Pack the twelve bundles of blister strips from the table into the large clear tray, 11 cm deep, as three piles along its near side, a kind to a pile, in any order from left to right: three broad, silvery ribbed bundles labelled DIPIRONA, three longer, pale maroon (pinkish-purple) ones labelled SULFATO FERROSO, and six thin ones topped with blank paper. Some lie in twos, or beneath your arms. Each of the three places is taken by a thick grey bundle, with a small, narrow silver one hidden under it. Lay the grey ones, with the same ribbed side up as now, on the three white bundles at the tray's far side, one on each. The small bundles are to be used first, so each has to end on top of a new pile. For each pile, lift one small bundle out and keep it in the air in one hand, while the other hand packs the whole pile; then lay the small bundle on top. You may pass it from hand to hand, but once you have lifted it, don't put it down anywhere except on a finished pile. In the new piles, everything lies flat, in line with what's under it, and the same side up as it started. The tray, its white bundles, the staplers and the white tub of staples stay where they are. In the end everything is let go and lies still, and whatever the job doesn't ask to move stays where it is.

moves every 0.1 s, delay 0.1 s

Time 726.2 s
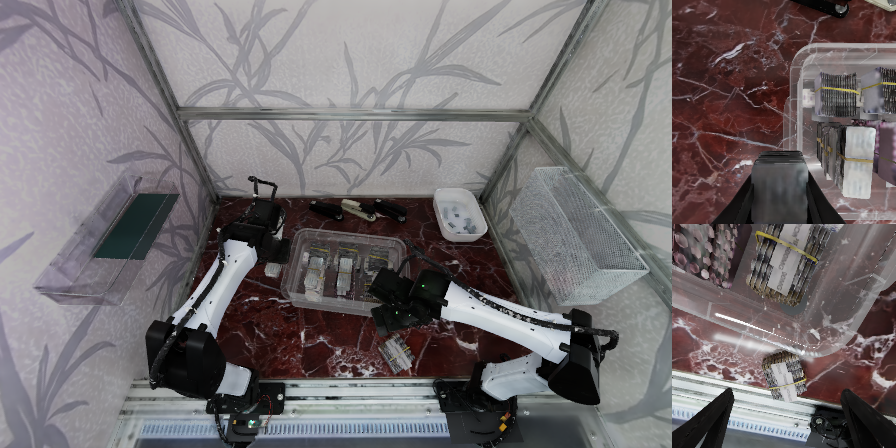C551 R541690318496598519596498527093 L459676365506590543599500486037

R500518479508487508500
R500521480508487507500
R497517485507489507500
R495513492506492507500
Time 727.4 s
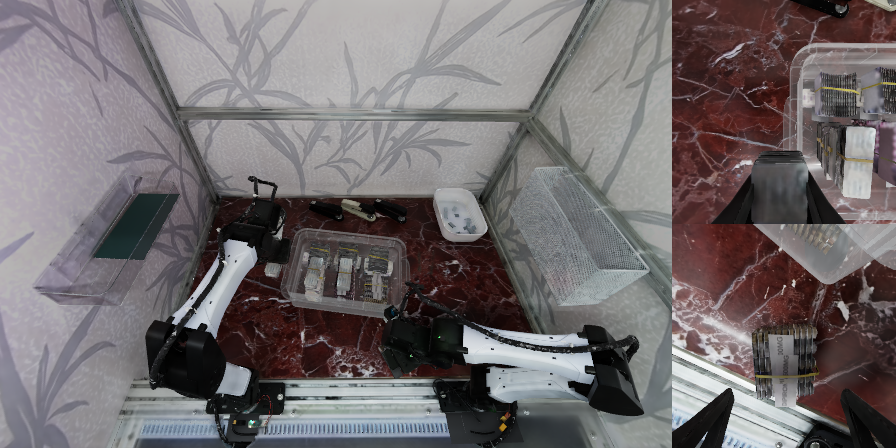C551 R545706304489597523588499548093 L459676365506590543599500486037

R497503500503498504500
R496500502503499504500
R496499503503499504500
R496497503503499504500
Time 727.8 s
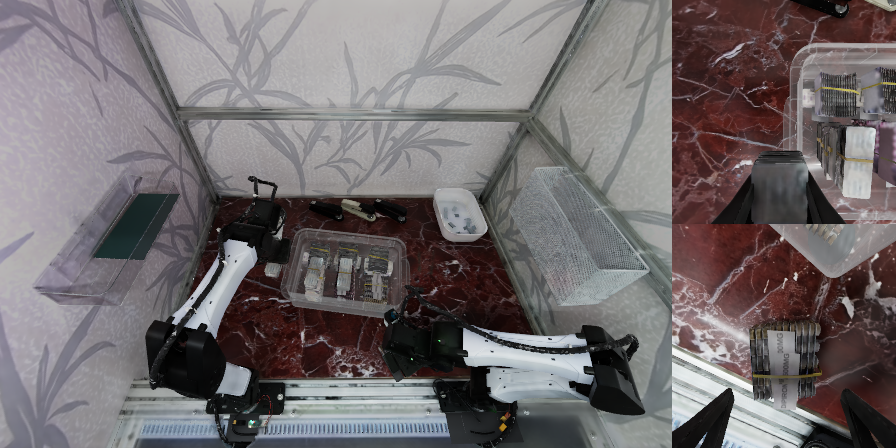C551 R546707303489597523587499549093 L459676365506590543599500486037

R496497503503499504500
R497497503503499503500
R497498502502500503500
R498499502
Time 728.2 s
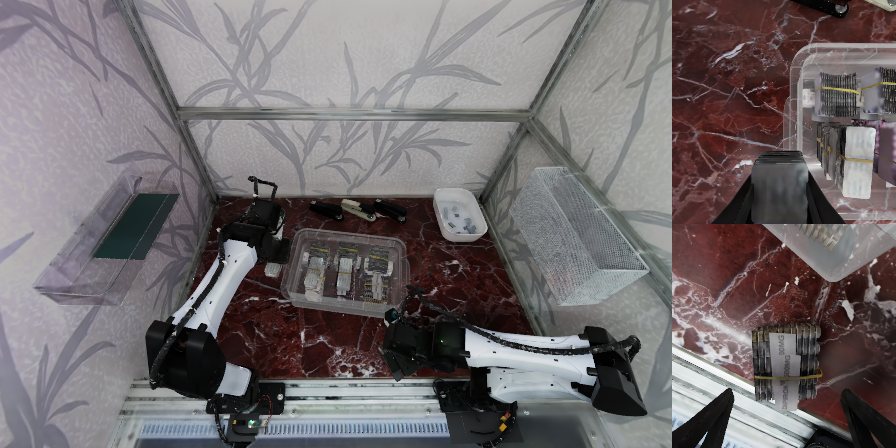C551 R545707303486596524587500549093 L459676365506590543599500486037

hold
hold
hold
hold
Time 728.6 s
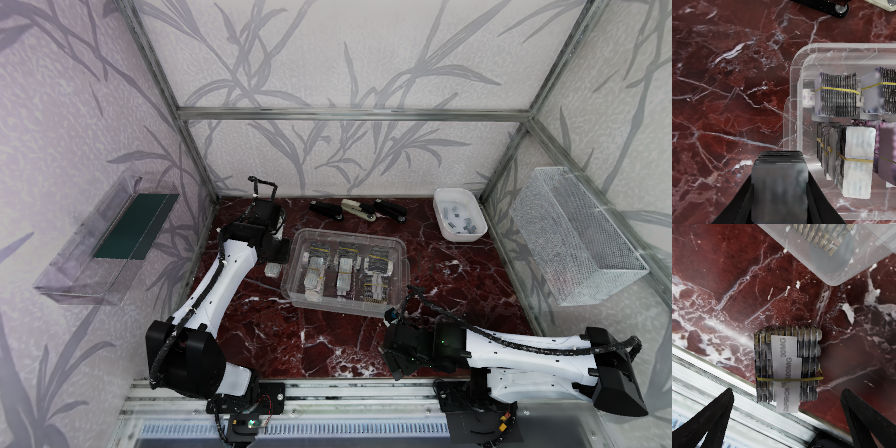C551 R545707304485596525587501550093 L459676365506590543599500486037

hold
R498510500500500501500
R495517499501500502500
R494520499
R494518500
R495515501
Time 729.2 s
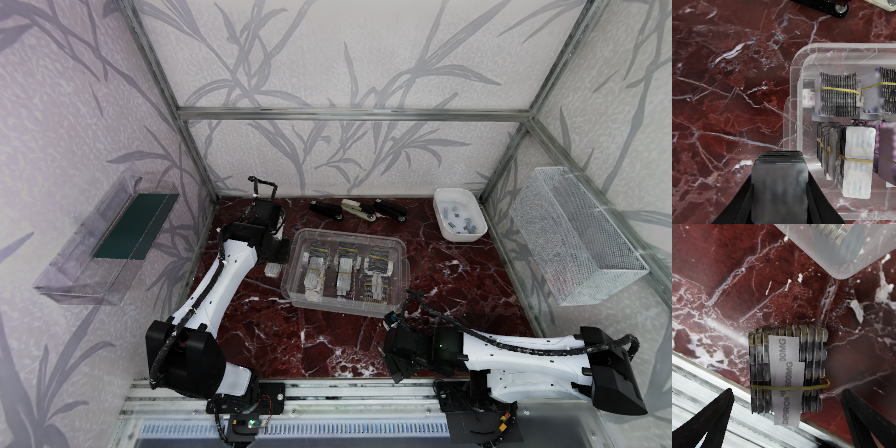C551 R545711303485596525586501550093 L459676365506590543599500486037

R497513500
R499511500500501500500
R499510500
R500510499499501499500
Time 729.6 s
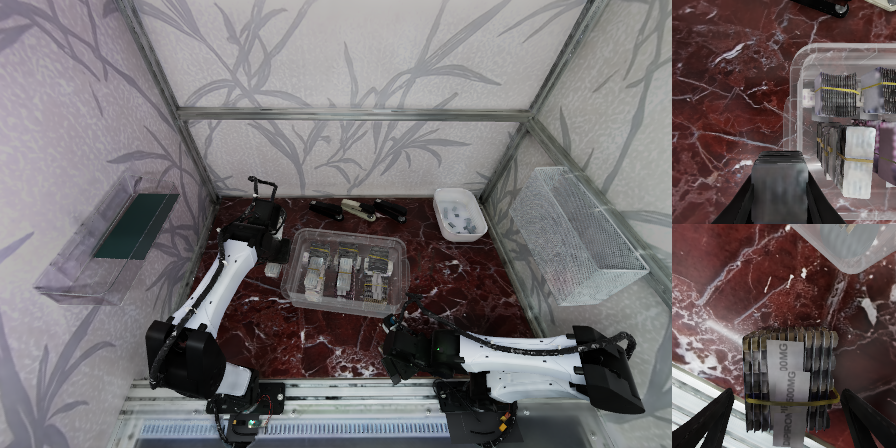C551 R545715303484595526586501550093 L459676365506590543599500486037

R501511499
R501510499
R500507499
R499504499
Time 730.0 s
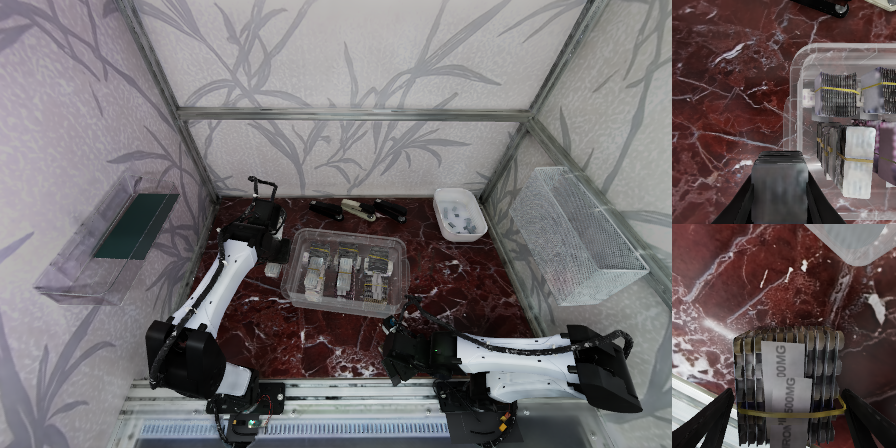C551 R545718303484595526586501550093 L459676365506590543599500486037

R499503499
R500503499
R500503499
R501502499
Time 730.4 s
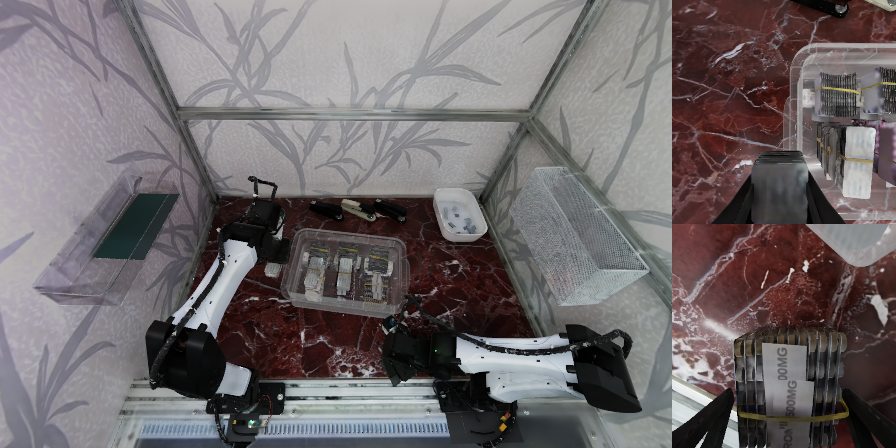C551 R545718303484595526586501550093 L459676365506590543599500486037

hold
hold
hold
R500500499499500499460
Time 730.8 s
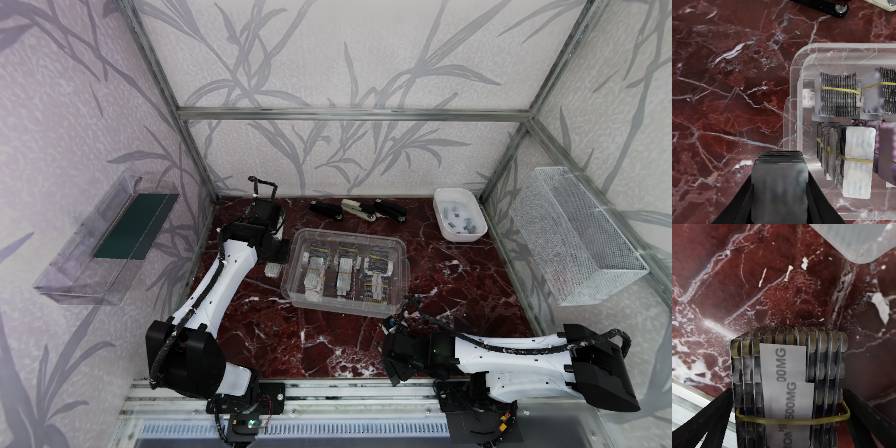C551 R545718303485595526587501550093 L459676365506590543599500486037

R500500499499500499460
R500500499499500499460
R500500499499500499460
R500500499499500499460
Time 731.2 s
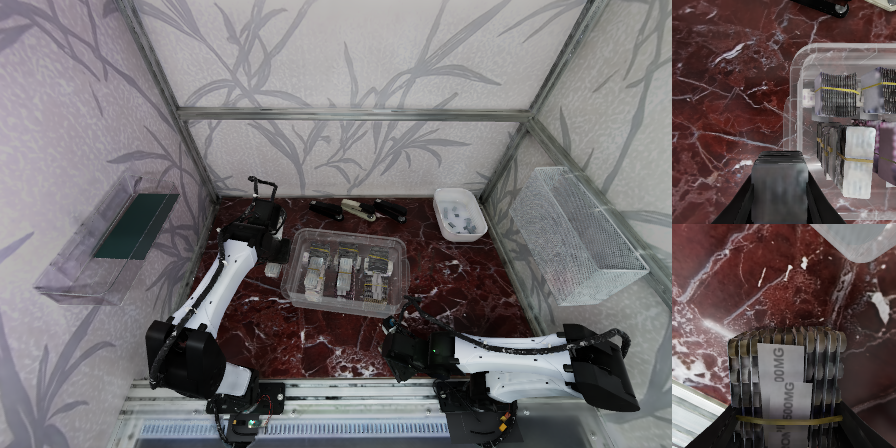C551 R545719303485595526587500550063 L459676365506590543599500486037

R500500499499500499460
R503492498499500498490
R505483498499499497490
R502474499500499499490
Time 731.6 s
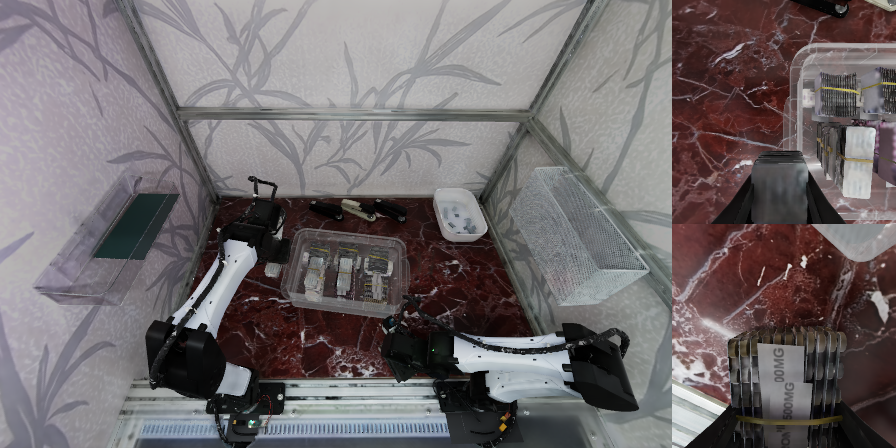C551 R546718303487596525587499549063 L459676365506590543599500486037

R496467501501499502490
R495474501501499504490
R498484501
R501493500
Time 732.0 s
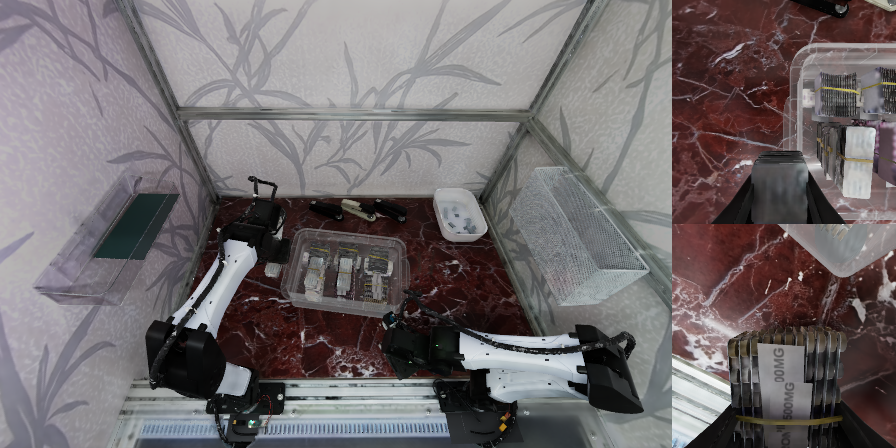C551 R545711303487596524587500549064 L459676365506590543599500486037

R500494500
R498494500
R497494501
R497494502
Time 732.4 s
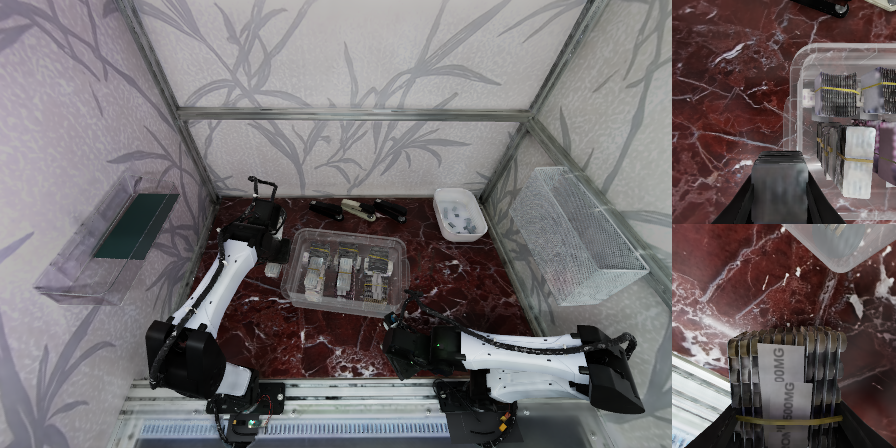C551 R546711303487596524587499549064 L459676365506590543599500486037

R497495501
R498497501
R498498501
R499499501
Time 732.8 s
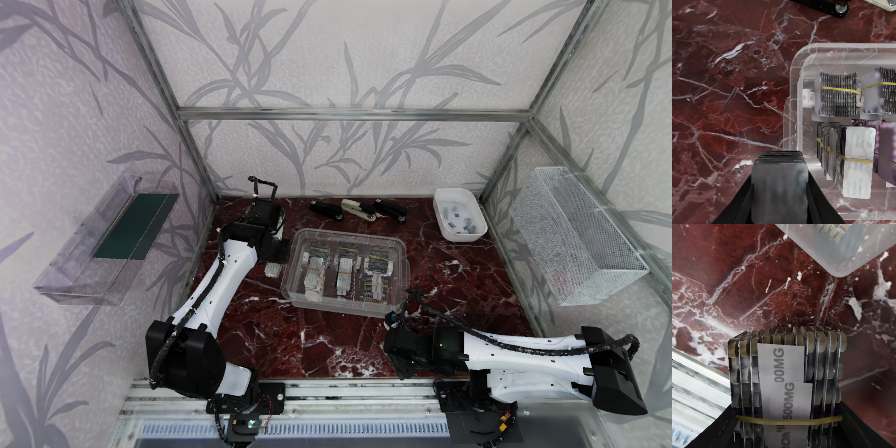C551 R546710303486596524587500550064 L459676365506590543599500486037

hold
R502484500500504498490
R506469500500508496490
R501451504501514497490
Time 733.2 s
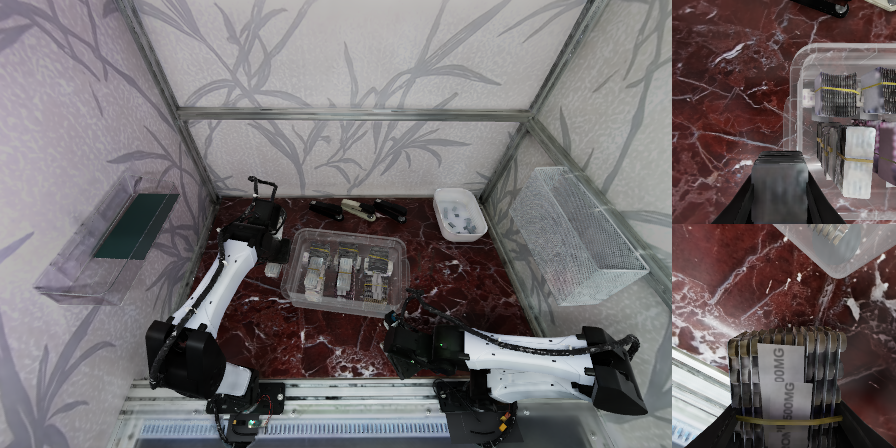C551 R545707303486596524587500549064 L459676365506590543599500486037

R499443508502518497490
R498450516502520496490
R498461522502520495490
R501479530501518494490
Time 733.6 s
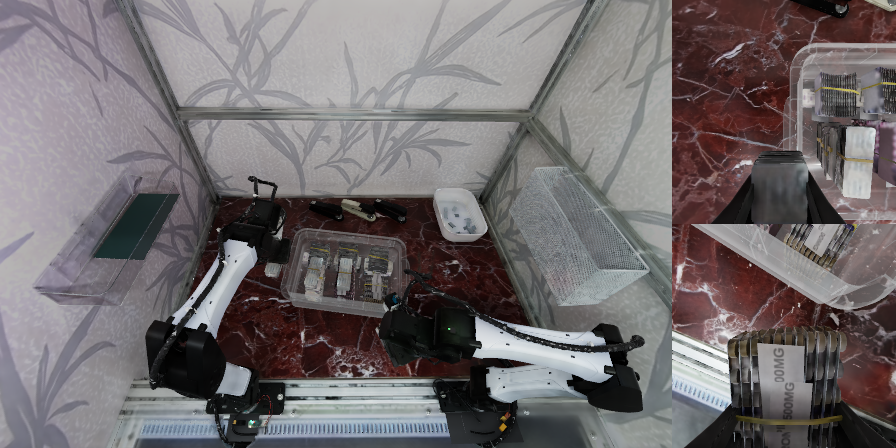C551 R539687306484595527593505537064 L459676365506590543599500486037

R502490538501518494490
R501496537501515495490
R498499539501514496490
R497501541501513497490
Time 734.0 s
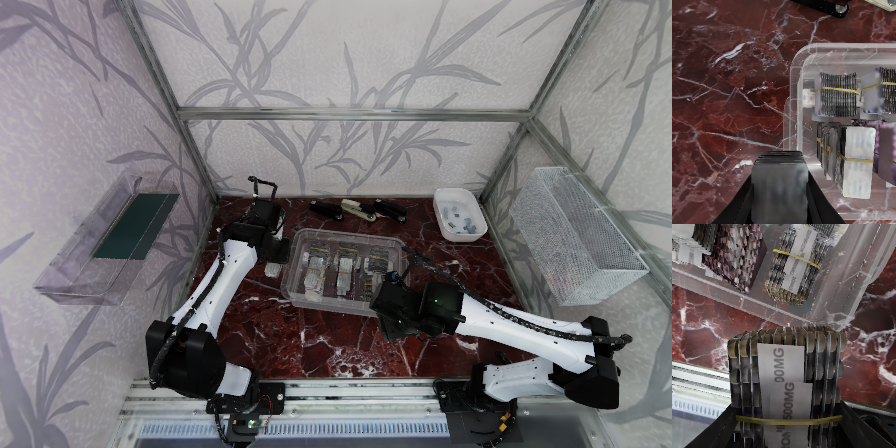C551 R537682317491595529598503521063 L459676365506590543599500486037

R496502545501514498490
R497503532501509498490
R495505532501509499490
R493506536501510499490
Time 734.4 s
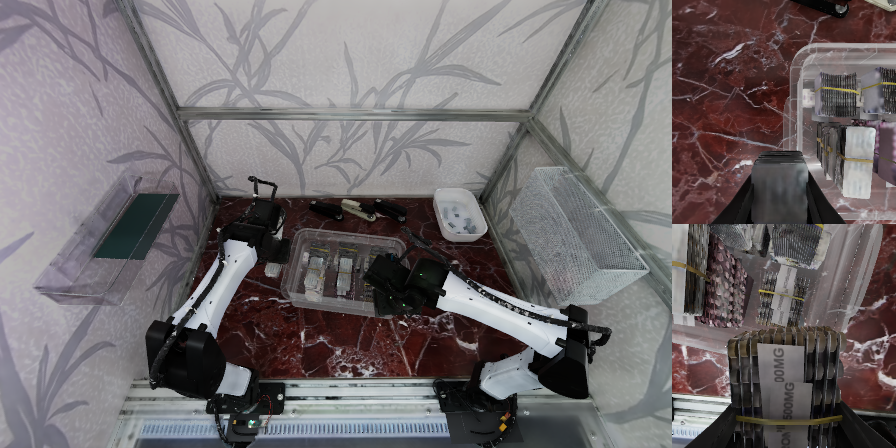C551 R536681328496595529600502507063 L459676365506590543599500486037

R491507544501513500490
R489516544501514500490
R487523539501513501490
R490522529501511501490
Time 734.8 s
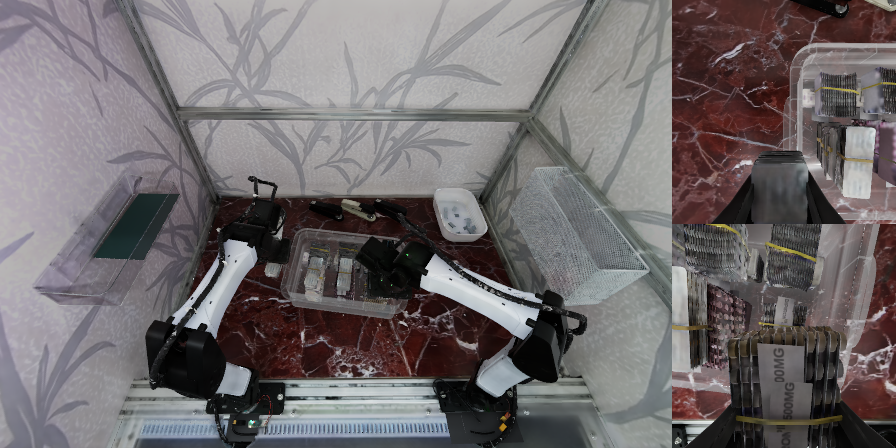C551 R533683340499596529600502496063 L459676365506590543599500486037

R492525522502508501490
R493525516502507501490
R494527514502506501490
R498531511500505499490
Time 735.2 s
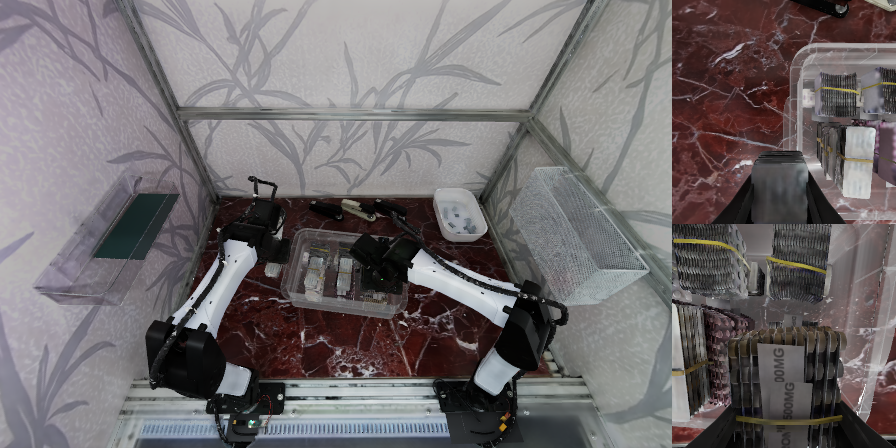C551 R530689346499595530599504490063 L459676365506590543599500486037

R502526508500504498490
R503522505500504498490
R504520503500503498490
R506521501499503497490
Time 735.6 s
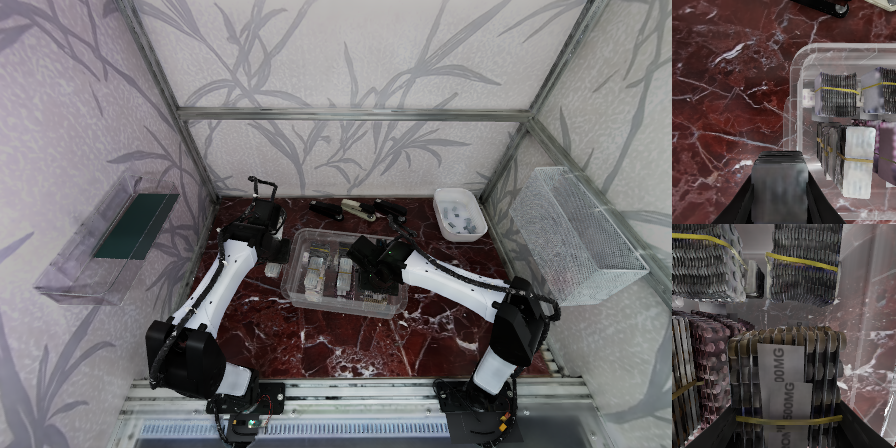C551 R529693348500595530599504489063 L459676365506590543599500486037

R507522500499503496490
R507522501499503496490
R507522500499503496490
R507521500499502497490
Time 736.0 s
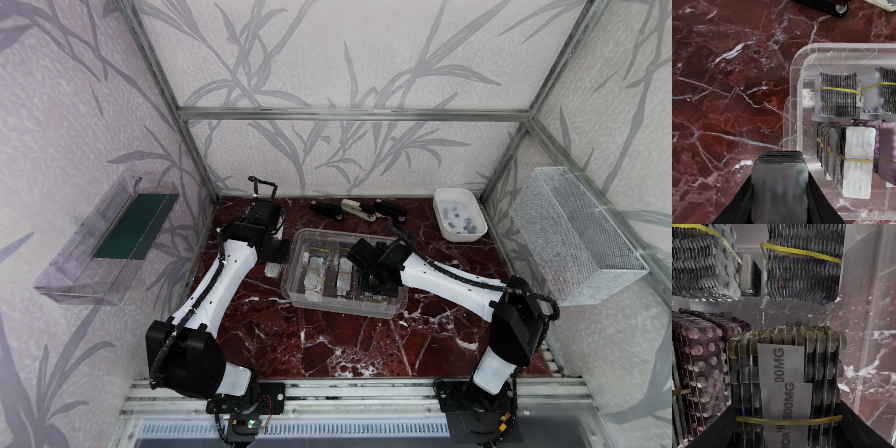C551 R530696347500596530599503488063 L459676365506590543599500486037

R506518501499502497490
R506515501499502497490
R505513502500502497490
R505513502500502497490
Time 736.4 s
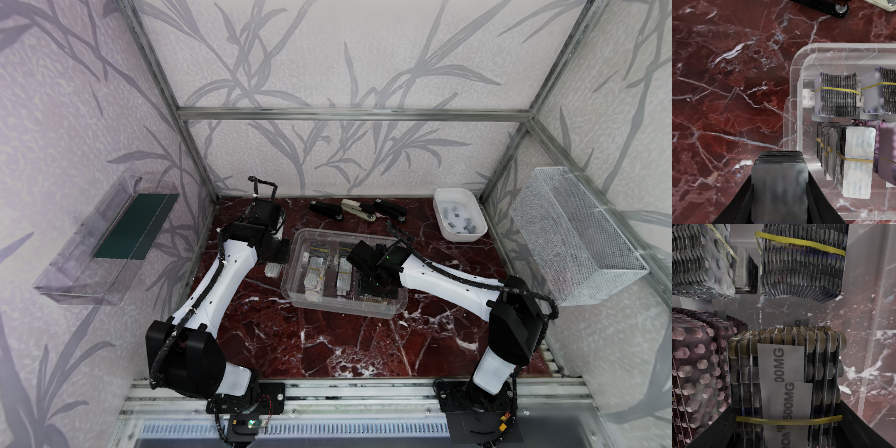C551 R530698347501596529599503488063 L459676365506590543599500486037

R505513501499502497490
R506513501499502497490
R506511501499502497490
R505507501
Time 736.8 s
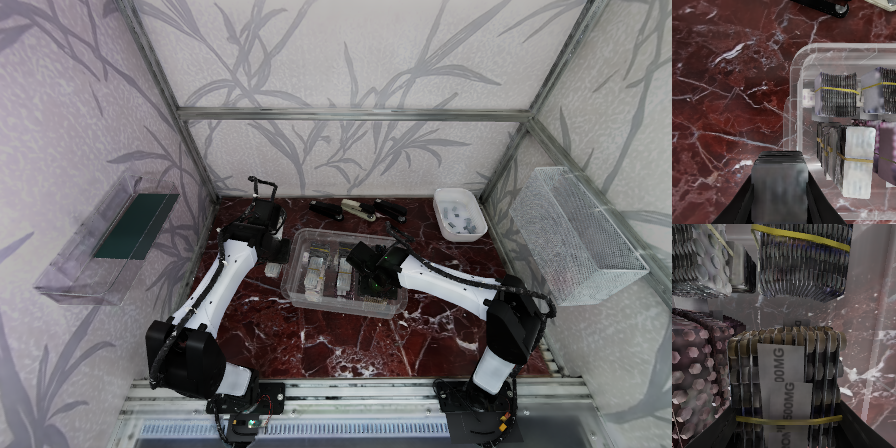C551 R530700347502596528599502488063 L459676365506590543599500486037

R502502502
R501500501
R501500501
hold
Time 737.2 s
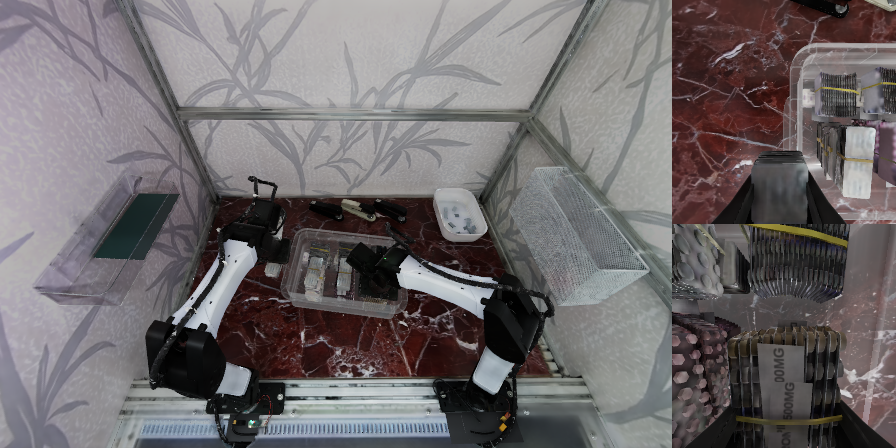C551 R531701347503596528599501486063 L459676365506590543599500486037

hold
R501500499500500500520
R501500499500500500520
R501500499500500500517
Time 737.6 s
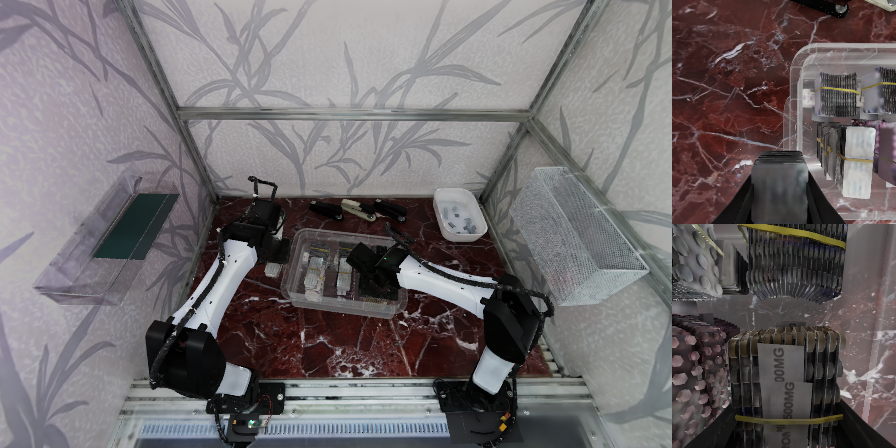C551 R531701348504596529599500486073 L459676365506590543599500486037

hold
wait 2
R503485497499500499500 L514500499499498500490
R505471494498500498500 L528500498499496499490
R505461496 L539499498499496499490
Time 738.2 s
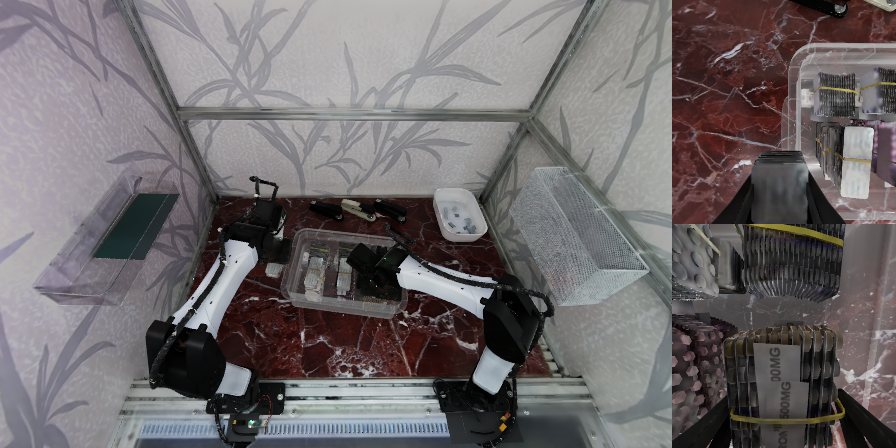C551 R532701347505596528599499486082 L461676365507590543599499486037

R505456498 L541499499499495500490
R507459497500499500500 L537499500499494501490
R517466496500498500500 L537500500499494501490
R524471497500497500500 L537500499499494501490
